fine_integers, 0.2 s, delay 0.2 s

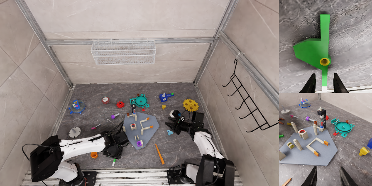R 285 -233 137, 53 74 -41, 81 -59 0, 39. L 120 102 27, -1 0 -100, -22 -98 0, 28. Camera -104 -50 896, 64 0 -77, -2 -100 -1
28500,-23334,13733,-20409,-10416,-13162,3893,11969,10220,2700,-31222,3407,114,2843

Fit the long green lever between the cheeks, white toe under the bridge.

28500,-23334,13738,-20408,-10418,-13165,4020,12040,10161,1456,-31308,3449,11,2756
